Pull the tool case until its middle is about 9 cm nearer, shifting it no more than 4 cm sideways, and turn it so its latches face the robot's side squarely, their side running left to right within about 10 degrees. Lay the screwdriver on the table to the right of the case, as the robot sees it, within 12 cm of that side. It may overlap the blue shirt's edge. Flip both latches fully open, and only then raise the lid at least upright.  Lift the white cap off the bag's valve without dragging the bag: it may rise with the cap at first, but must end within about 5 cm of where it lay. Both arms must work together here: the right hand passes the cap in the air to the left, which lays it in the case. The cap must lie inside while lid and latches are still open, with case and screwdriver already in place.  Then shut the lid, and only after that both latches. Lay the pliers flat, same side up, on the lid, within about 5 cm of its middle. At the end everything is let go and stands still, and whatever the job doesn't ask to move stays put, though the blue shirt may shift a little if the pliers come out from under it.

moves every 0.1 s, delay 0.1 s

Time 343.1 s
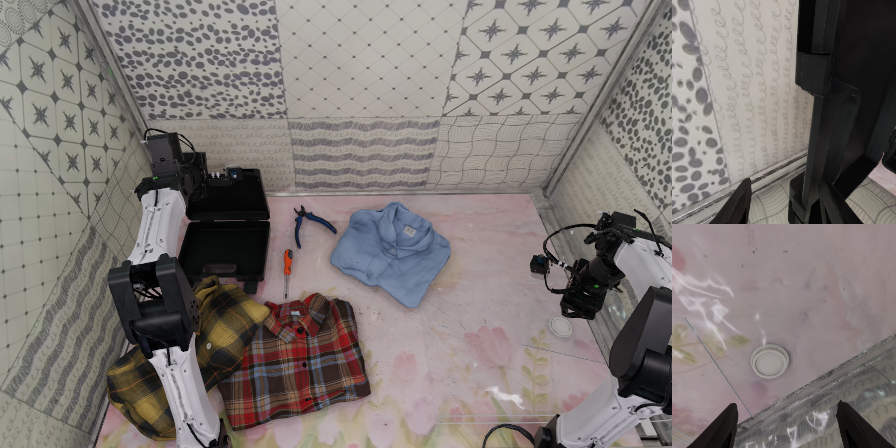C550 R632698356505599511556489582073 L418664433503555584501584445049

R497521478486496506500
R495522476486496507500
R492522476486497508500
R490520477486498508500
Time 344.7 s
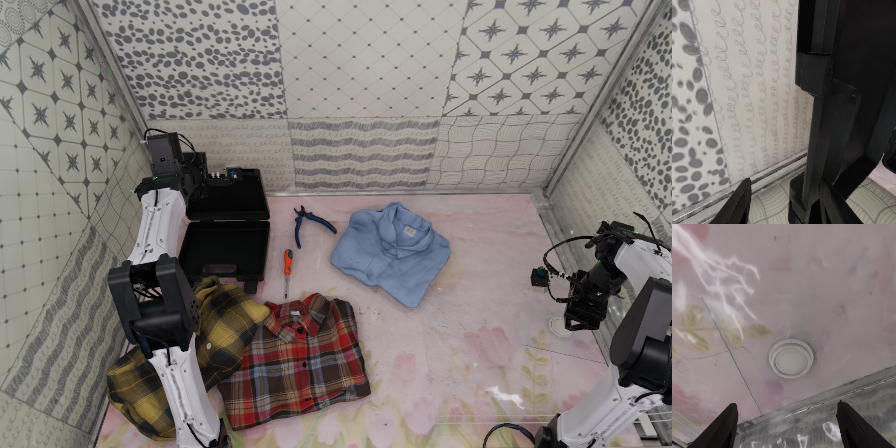C550 R632703350500600499551501586073 L418664433503555584500584445049

hold
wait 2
R503506506502500499500 L500502501499500500500
R506512511505500498500 L500504501498500500500
R507519512504500498500 L500504503
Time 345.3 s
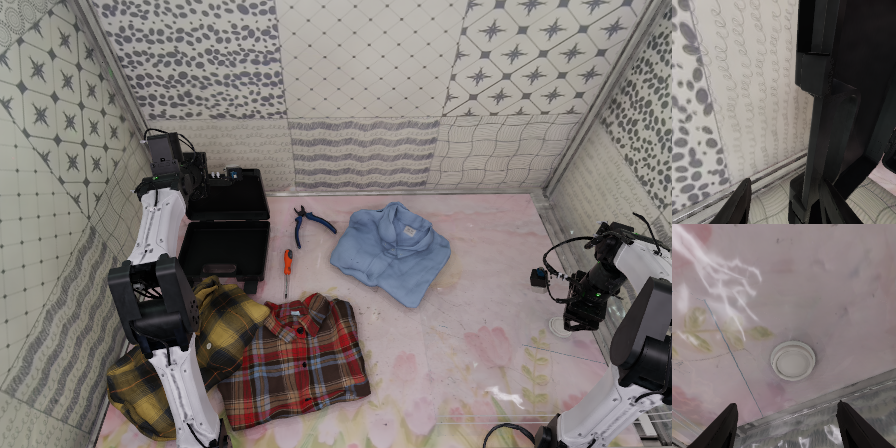C550 R632704350500600499551501586073 L418664433503555583500584445049

R507522511504500498500 L500503505
R507520510503500498500 L499502507
R507516509503500498500 L499503507
R506510509503500498500 L499505506
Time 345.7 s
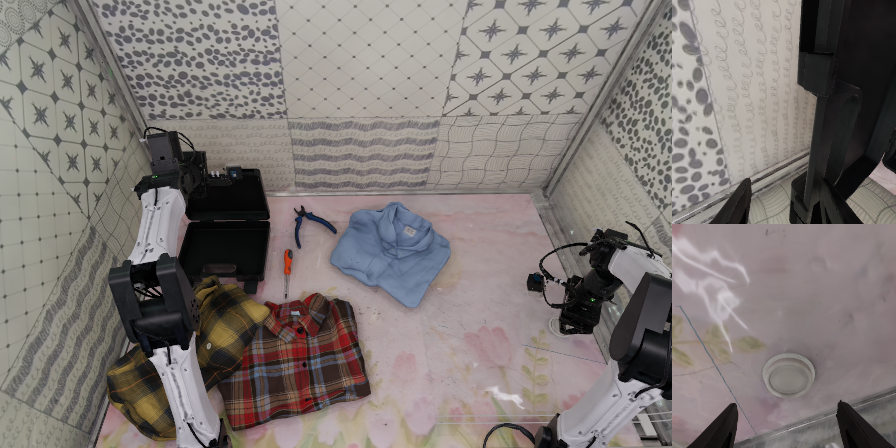C550 R632710351500600500552500586073 L418664433504555583500583445049

R505509506502500499500 L499504506
R503508502500500500500 L500502506
R501509500 L500501507500500500500
R500510498498500501500 L500500507
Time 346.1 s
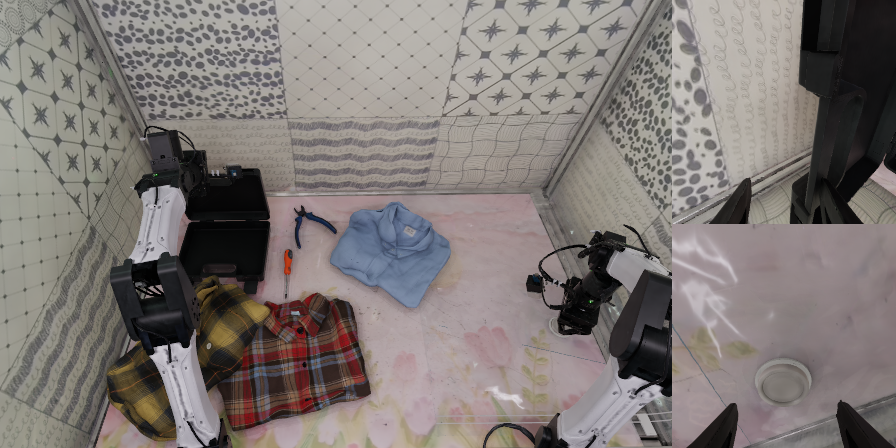C550 R633713352500600501552499585073 L418664434504556583500583444049

R500510498 L500500507501500500500
R501507500 L500501506
R501504501 L500501505
R502502503 L501501505
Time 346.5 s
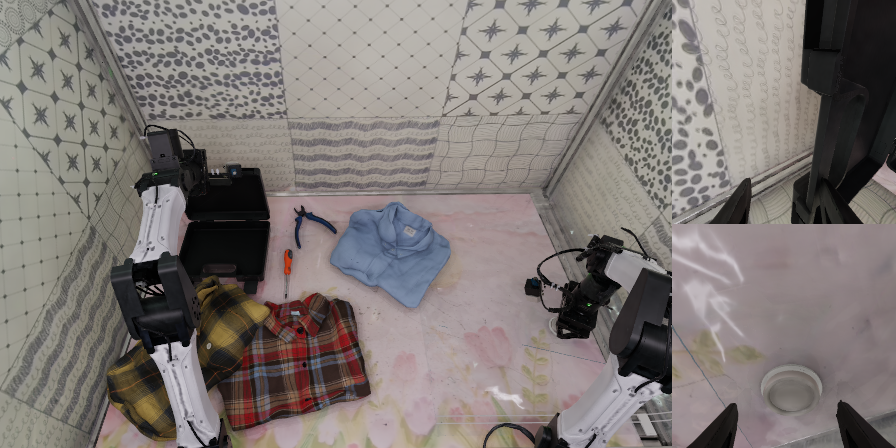C550 R633715351499600498552502585073 L418664435504555583500583444049

R502502503 L501501505
R502502503 L500501505
R501502502 L500501505
R501501501 L501501504
L501500502
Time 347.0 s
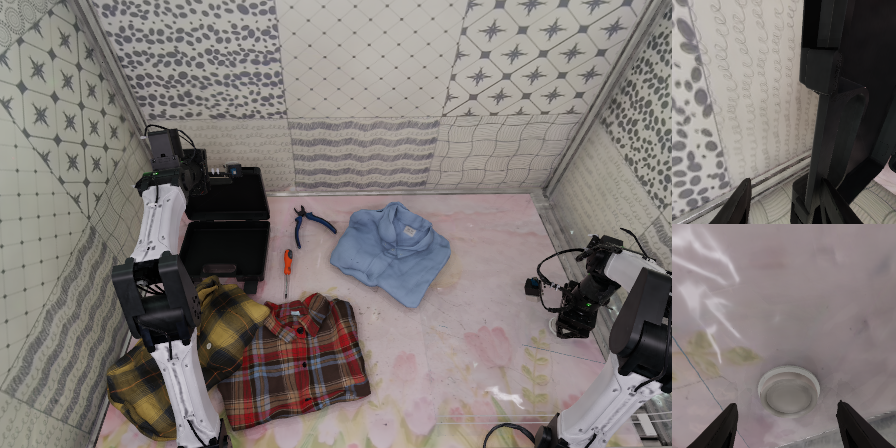C550 R633715351499600499552501585073 L418664436504555583500583445049

L501499501
L501498501
L500498501
hold
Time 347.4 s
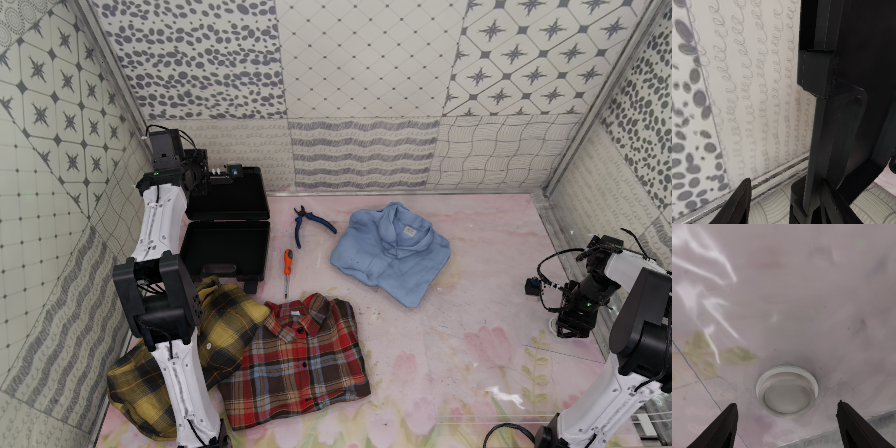C550 R633715351499600499552501585073 L418665436504555583500583445049

hold
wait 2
R500502500
R500503500
R500506501
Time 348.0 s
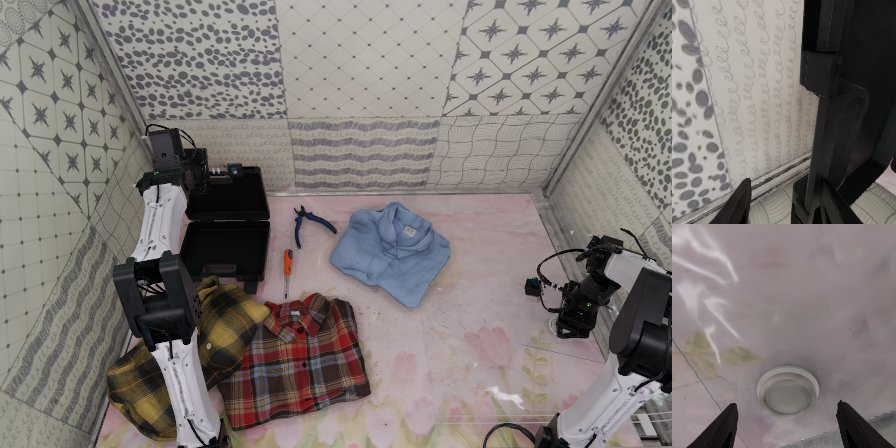C550 R633716351499600499552501585073 L418664436504555583500583445049

R500508501
R500507502
R499507502
R499507503
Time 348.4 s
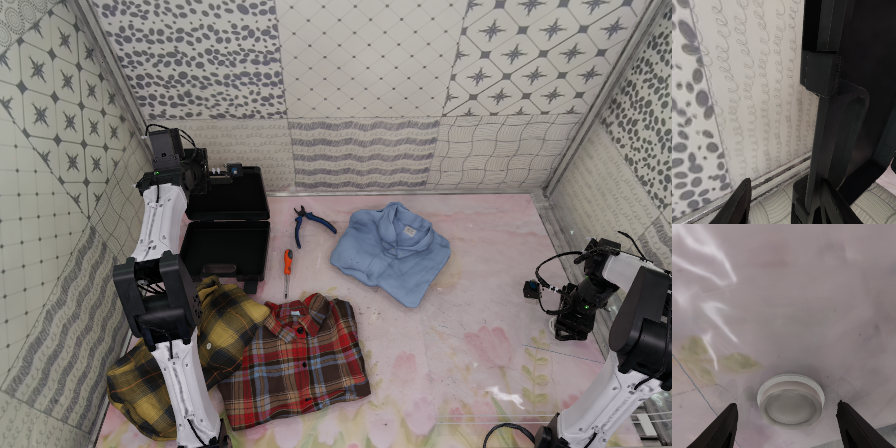C550 R633718351499600499552502585073 L418664436504555583500584445049

R499507502
R499508503
R499508503
R499509503
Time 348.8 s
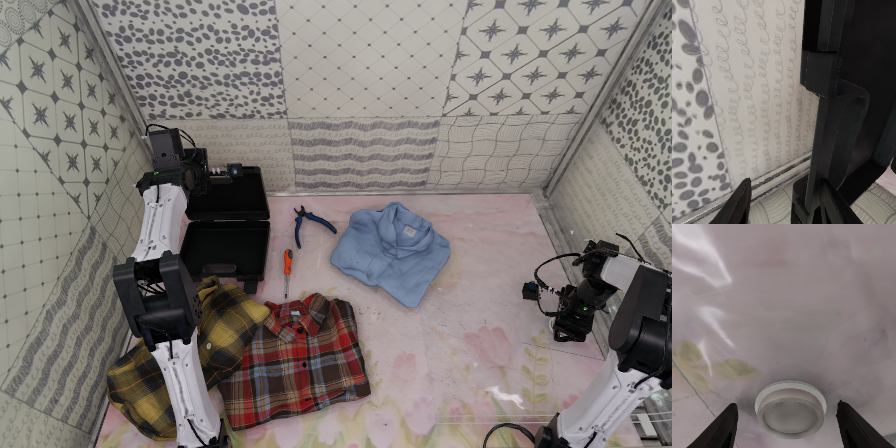C550 R633720351499600499552501585073 L418664436504555583500584445049

R500500500
R500500500
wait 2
R500500501500500500493 L500502500
R500500500500500500493 L500504501498500500500
R501499500499500500489 L500502504
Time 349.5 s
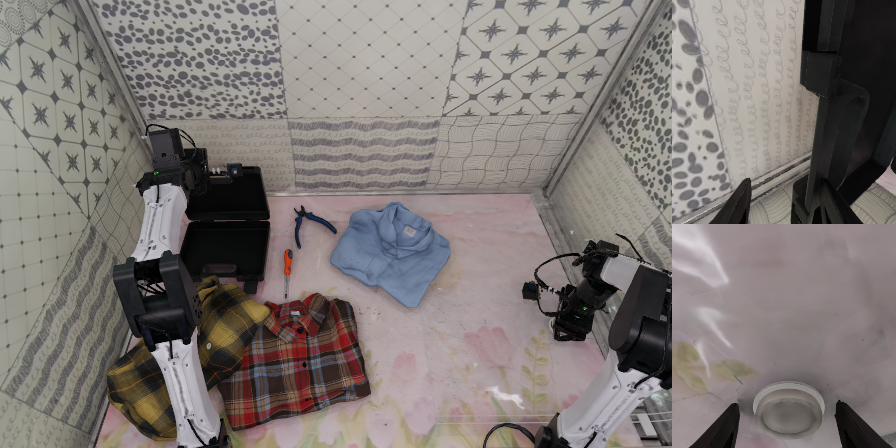C550 R633720351499600499552501585069 L418664436504555583500584445049

R501499500499499500493 L500501506500500500500
R502498499 L500502503
R502498500 L501503500
R503498501 L501503500
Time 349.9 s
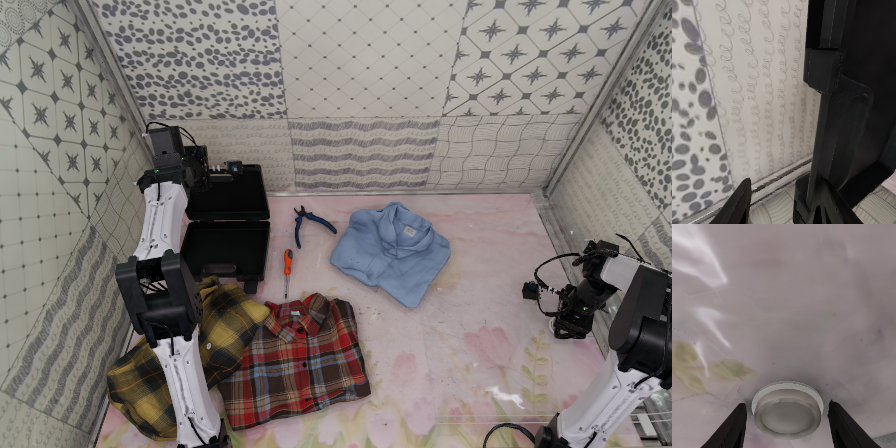C550 R633720351500600500551501586061 L418664438504554584500584446049

R503498501 L501502500
R503498501
R503498501
R503498501
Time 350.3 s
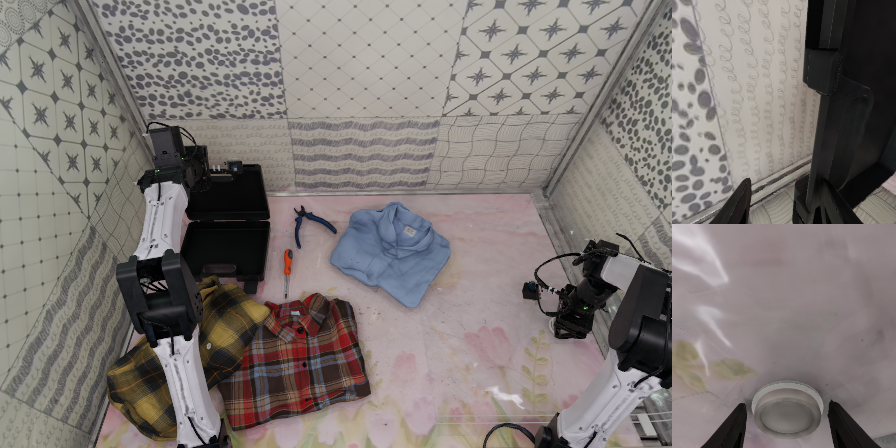C550 R633720351499600499551501586061 L418664438504554584500584446049

R502498501 L500502499
R501498501 L500502499
R501498500 L500502499
hold
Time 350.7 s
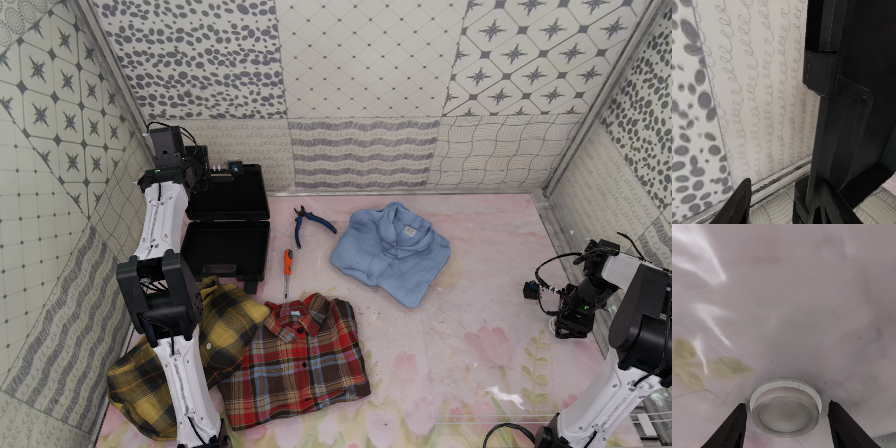C550 R634720352499600498551502586061 L418664438504554584500584446049

hold
hold
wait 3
R501499501501500499495
R501499501501500499495
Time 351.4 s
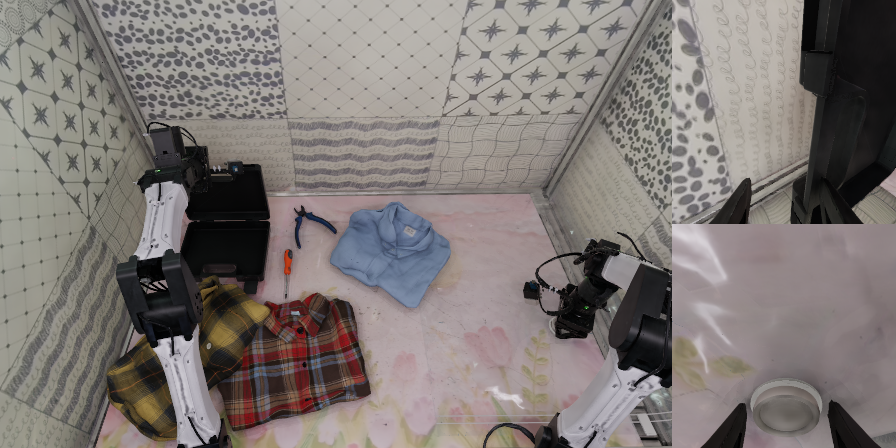C550 R634719351499600498551502586060 L418664438504555584500584445049

R501499501501500499490
R501499501501500499490
R500499501501500499490
R500499501501500500490
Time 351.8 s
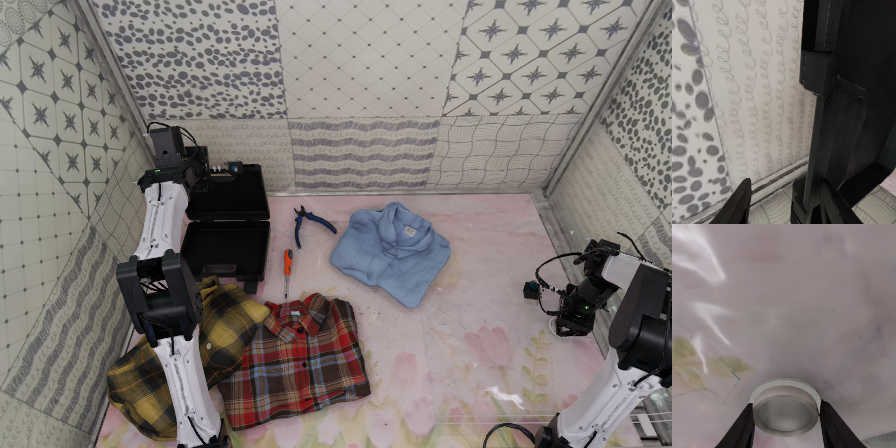C550 R634719351499600498551502586048 L418664438504555584500584445049

R500499500501500500490
R500499500501500500495
R500499500501500500495
R500499500501500500495
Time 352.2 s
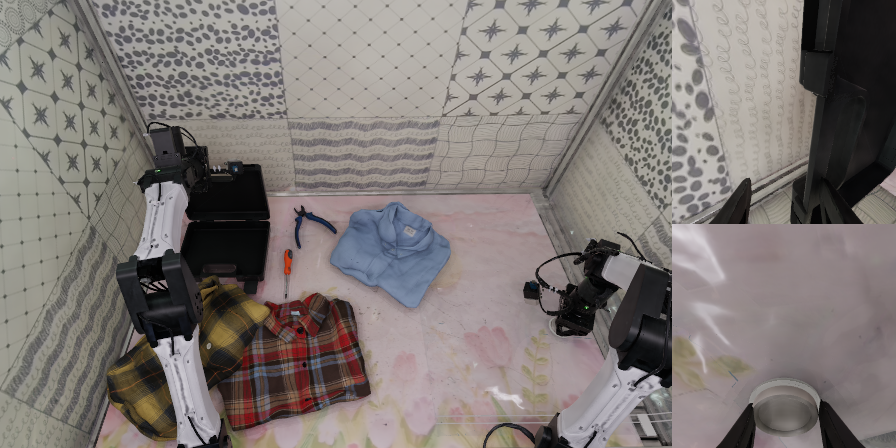C550 R634719352499600498551502586047 L418664438504555584500584445049

R500499500501500500505
hold
hold
hold
hold
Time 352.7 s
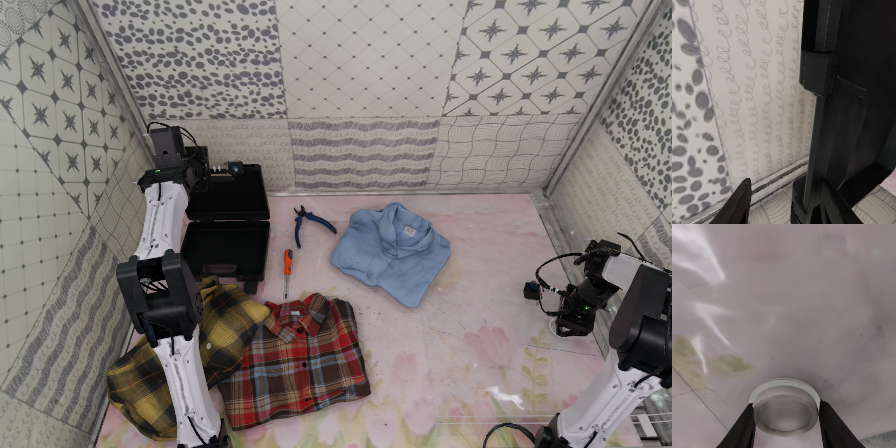C550 R634719351499600499551501586047 L418664438504555584500584445049

hold
R503498501500500497500 L500496498502500501500
R506497501500500494500 L500493497504501501500
R507495502500500490500 L499493484504500501500
R506493502500500488500 L498489472505499502500
R507493501499501487500 L503477461506499502500
R507493502499501486500 L508463459509499503500
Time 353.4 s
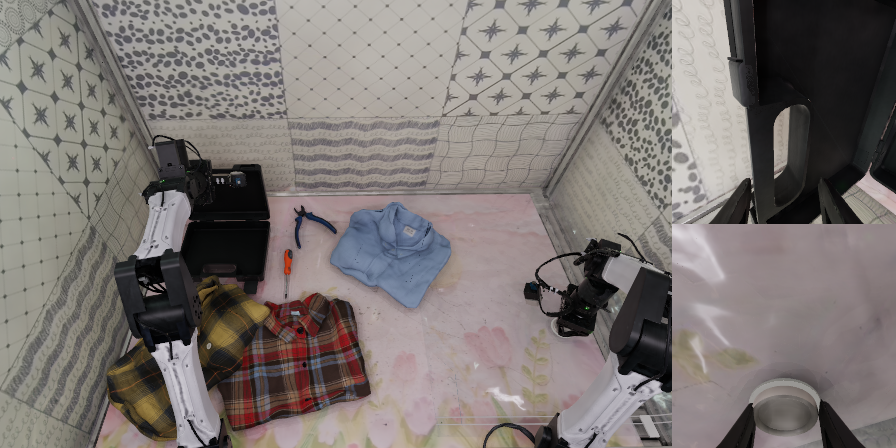C550 R634718351504600499551499586047 L419672433504559581501581441049

R507494502500501488500 L510465464509499503500
R507494502500501487500 L513476468506500502500
R507493502500501487500 L517485473503501501500
R507494503500502487500 L516490477
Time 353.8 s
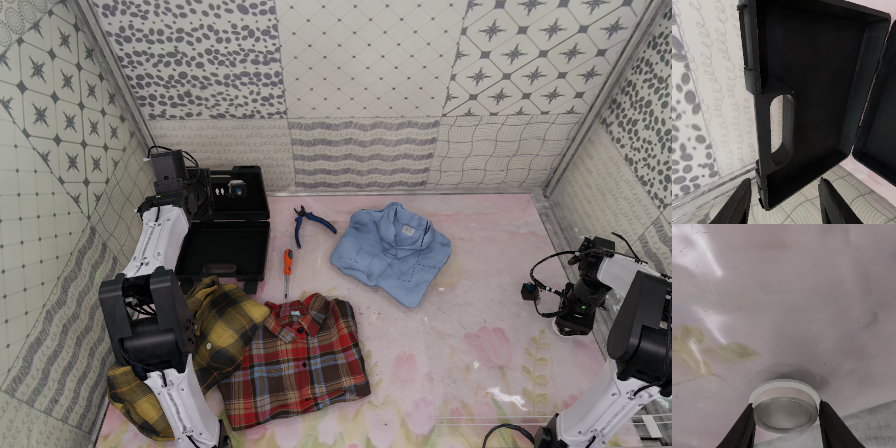C550 R634716350511599499550495586047 L422668422503556582500583444049

R508493503500502486500 L509488485
R506492501499502486505 L502485491504499500500
R504490497498502486500 L499483495504499500500
R502490494497502486500 L499484495504499500500
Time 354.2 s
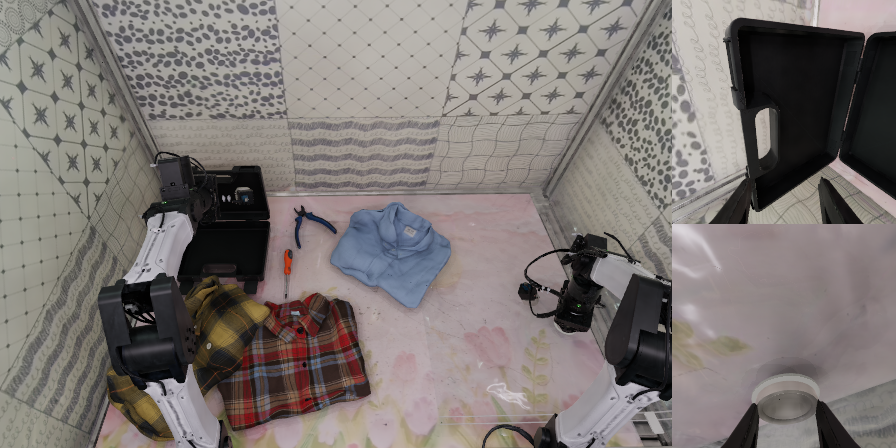C550 R635714351522598499549490587043 L426669418504558581500581442049

R501488493497503488500 L499484495504500501500
R501489493496502491500 L499484494504500501500
R501489494496502493500 L499485495504500501500
R501492494496502495500 L499489497
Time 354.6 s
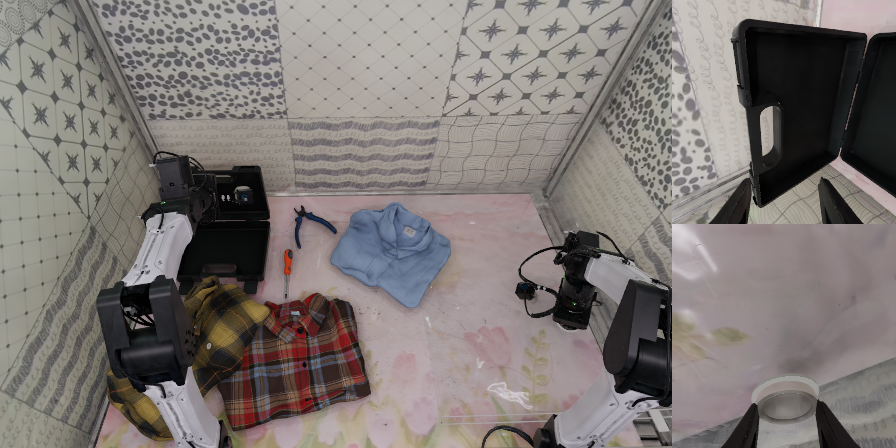C550 R634710351530595500548485587043 L426667417504557582500582443049

R501491497498502496500 L499496500
R501490501499502497500 L500502500
R501488504501501497500 L500505500
R501488506501501497500 L500504500
